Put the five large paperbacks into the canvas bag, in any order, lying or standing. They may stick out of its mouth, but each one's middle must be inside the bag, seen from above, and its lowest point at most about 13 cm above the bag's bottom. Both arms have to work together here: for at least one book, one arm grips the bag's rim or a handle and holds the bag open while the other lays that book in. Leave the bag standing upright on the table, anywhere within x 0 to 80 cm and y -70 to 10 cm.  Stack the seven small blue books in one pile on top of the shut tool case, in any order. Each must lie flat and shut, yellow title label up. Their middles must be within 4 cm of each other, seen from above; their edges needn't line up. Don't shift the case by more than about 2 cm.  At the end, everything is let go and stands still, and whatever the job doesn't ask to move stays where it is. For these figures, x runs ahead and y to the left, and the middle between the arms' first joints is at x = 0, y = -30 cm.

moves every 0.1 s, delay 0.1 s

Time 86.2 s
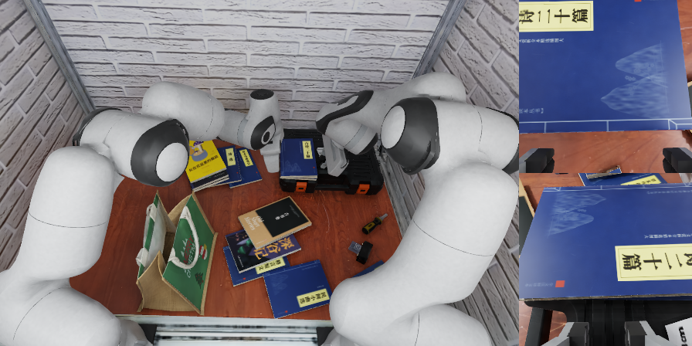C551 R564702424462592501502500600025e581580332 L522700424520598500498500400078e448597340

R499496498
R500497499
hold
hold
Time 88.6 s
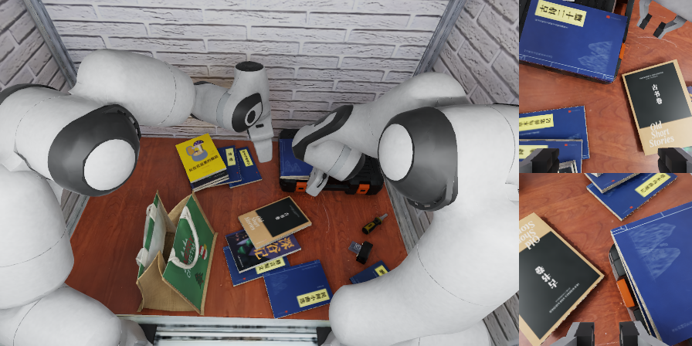C551 R548693394473596507537503593017e568564308 L504670405510599496526494404071e438570317

R465494413500526491494 L432467422493470515495
R465494414501526491494 L433466423493470514495
R469496422501524491500 L432469425493468515500
R472499430502522492500 L431471426493465516500
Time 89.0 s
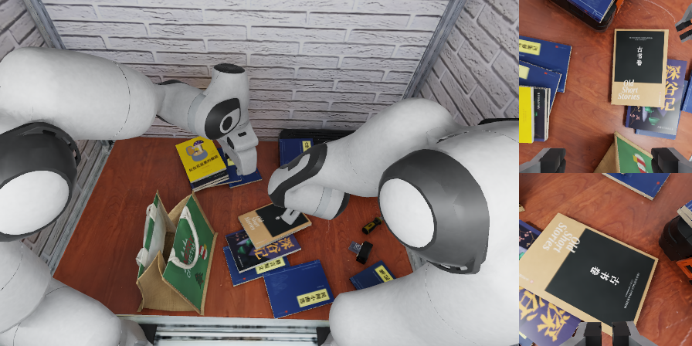C551 R536694368483598510561502579008e561559292 L485662382498599488554491416063e429560296

R482508450503516493500 L430477427492462518495
R489518467503511495500 L428481429492459519495
R496520484503506497500 L427486431491456521492
R498520495501502498500 L426490433491454522500
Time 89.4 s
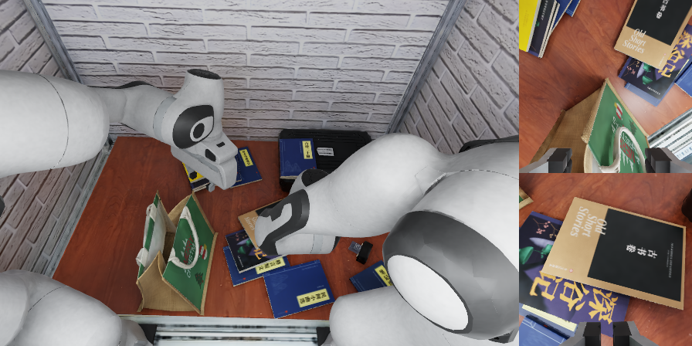C551 R530696352492599513574497568008e557558282 L465656361487596475582496443054e421557277

R497516501 L431494438491455521500
R495512504 L436497443492457519500e483507454
R494508504 L453508457495467515495e487505470
R492505504 L467517469497476511495
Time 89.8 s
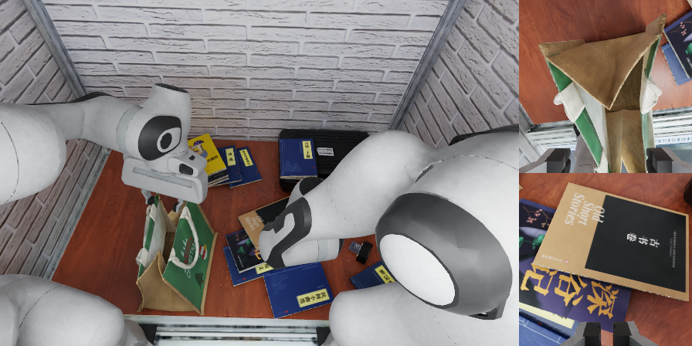C551 R532700350494599513575495566008e557559286 L445656342482589458598511482052e417558264

R491503504 L481518482498486507500
R490502504 L490516492500492505500
R492503504 L495509501501495504500
R494503503 L498502505502496503500
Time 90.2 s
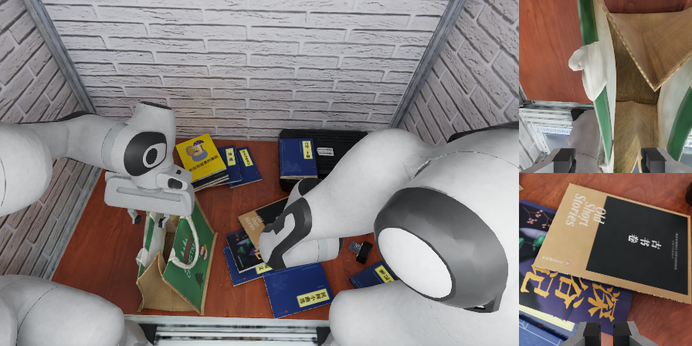C551 R530700350494599514574495567008e557559287 L439662335484586452599516495047e415558260

R497502502 L499499506502497503500
L499497507501497502500
L499497507501497502500
L499497506501497502500
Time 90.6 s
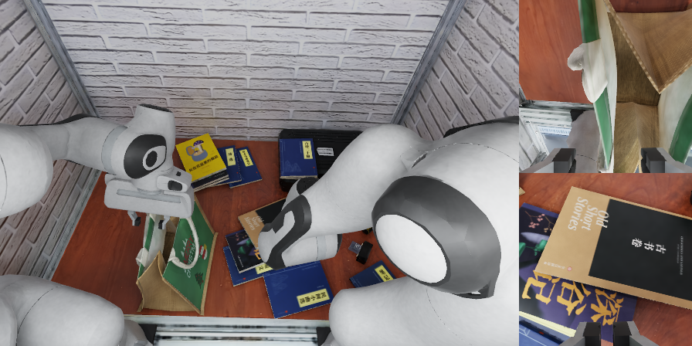C551 R529701351493599513574497567008e557559290 L439663334484586452599517496047e415558260

R502499500 L499497506501498502500
R502499500 L499497506
R502499500 L499498505
R502499500 L499499504
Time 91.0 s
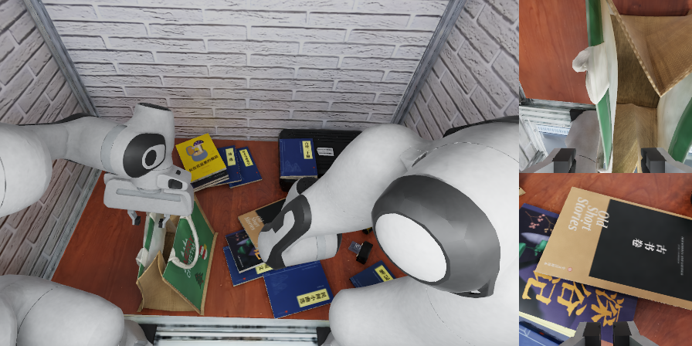C551 R529701351493599513574497567008e557559290 L439663335484587453598517499047e415558260

R502499500 L499500502
R502499500 L498501501
R502499500 L498501501
R502499499
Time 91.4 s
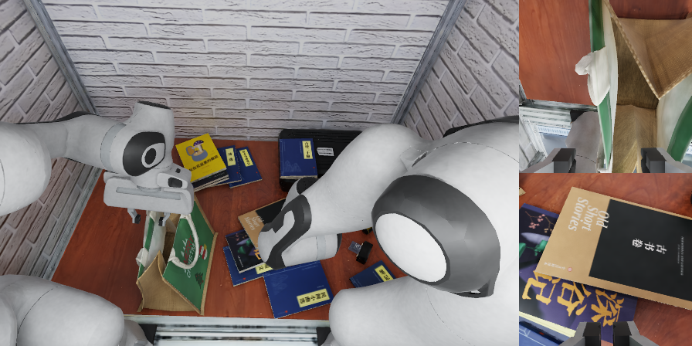C551 R529701351493599513574497567008e557559290 L439662336484587453598518499047e415558260

R502499499
R502499499
R502499499
R502499499
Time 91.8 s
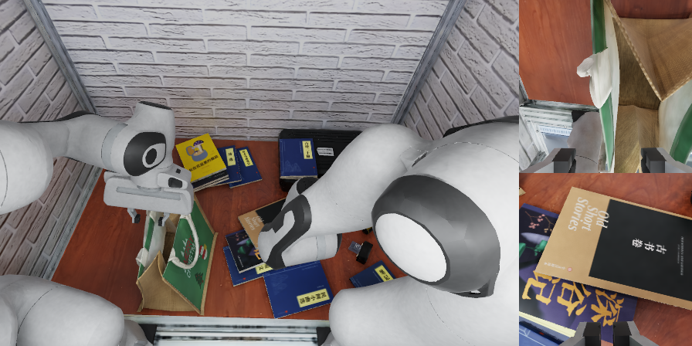C551 R529701351493599513574497567008e557559290 L438663336483587453598518499047e415558261

R502499499
R502499500
hold
hold
hold
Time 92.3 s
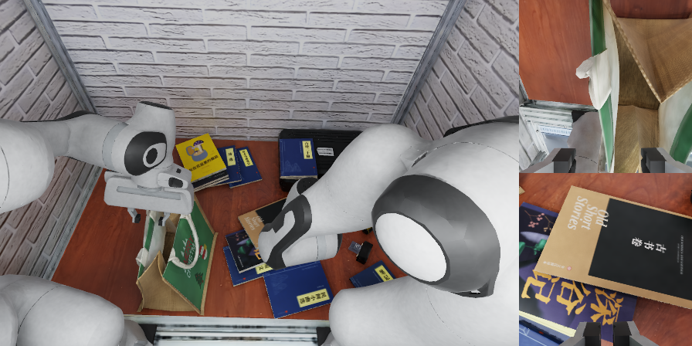C551 R529701351493599513574497567008e557559290 L439663336483586453598518499047e415558262

hold
hold
hold
hold
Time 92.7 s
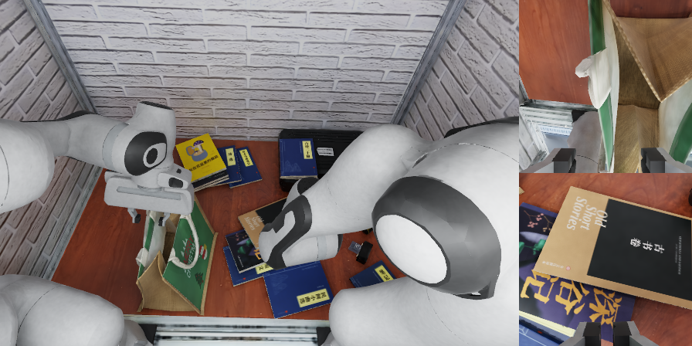C551 R530701351493599514574496567008e557559290 L439663336483586452598518498047e415558262

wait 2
L499506496
L498512492
L496523486
L494533481
L495530484
L487525487502498495490
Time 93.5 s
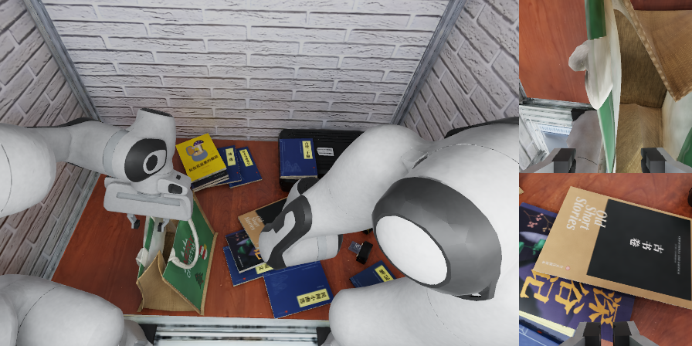C551 R530701351493599514574496567008e557559290 L438667333482586451598519498047e415558262

L482518492503496492490
L483513495503496491495
L481508497504496490494
L482504497504497490487
